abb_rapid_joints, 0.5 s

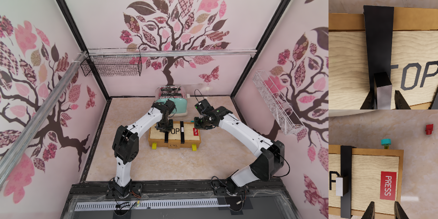R joints 30 88 81 -61 5 31, 312 -145 185, 36 11 -93, -2 -99 -12, 25. L joints -36 113 100 -70 8 -34, 315 49 127, 3 -18 -98, -4 -98 18, 25. Camera -128 71 888, 64 -1 -77, -2 -100 -1
T_ROB_R: MoveAbsJ [30.0,88.2,80.7,-61.3,5.0,30.8], vmax, fine, tool0;
T_ROB_R: g_MoveTo 25.1;
T_ROB_L: MoveAbsJ [-35.5,113.4,100.5,-70.1,7.7,-34.1], vmax, fine, tool0;
T_ROB_L: g_MoveTo 24.6;

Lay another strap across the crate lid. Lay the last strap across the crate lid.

T_ROB_R: MoveAbsJ [29.9,88.5,81.1,-61.8,8.3,30.9], vmax, fine, tool0;
T_ROB_R: g_MoveTo 24.1;
T_ROB_L: MoveAbsJ [-36.8,114.5,102.1,-68.6,2.6,-34.7], vmax, fine, tool0;
T_ROB_L: g_MoveTo 24.2;
